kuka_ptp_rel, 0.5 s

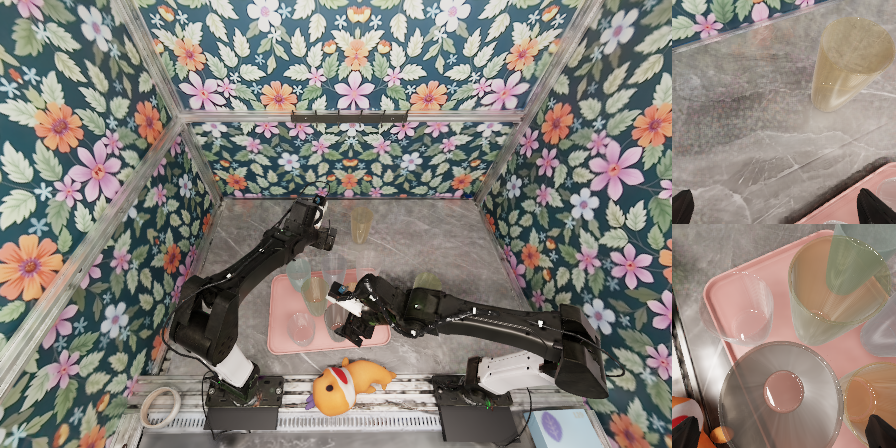R joints 66 78 56 -27 -1 -1, 152 36 172, 24 60 -76, 92 -38 -1, 92. L joints -25 93 70 -18 0 -2, 421 111 192, 67 -30 -68, -41 -91 0, 93. Camera -119 63 888, 63 0 -78, -1 -100 0

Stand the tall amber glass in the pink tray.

R: PTP_REL {A1 -2.13, A2 -8.27, A3 -1.73, A4 -6.21, A5 2.13, A6 2.28}
R: GRIP(93.0)
L: PTP_REL {A1 -2.81, A2 8.77, A3 8.69, A4 -0.03, A5 0.52, A6 0.15}
L: GRIP(93.0)
